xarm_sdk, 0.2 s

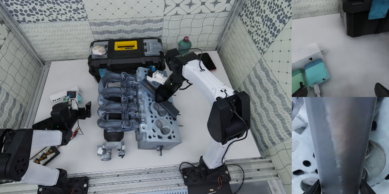R 321 -138 152, -3 41 -91, 72 -62 -30, 50. L 377 259 67, 89 -12 -43, -15 -99 -5, 88. Camera -90 -45 826, 53 -3 -85, -8 -100 -1
right.set_servo_cartesian([321.4, -137.9, 151.7, -161.5, -16.2, 43.7])
right.set_gripper_position(483)
left.set_servo_cartesian([377.4, 258.5, 66.6, -173.4, -64.1, -14.7])
left.set_gripper_position(850)

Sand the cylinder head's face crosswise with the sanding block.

right.set_servo_cartesian([278.8, -139.3, 150.8, -162.0, -15.0, 44.1])
right.set_gripper_position(70)
left.set_servo_cartesian([377.4, 258.5, 66.7, -173.4, -64.1, -14.7])
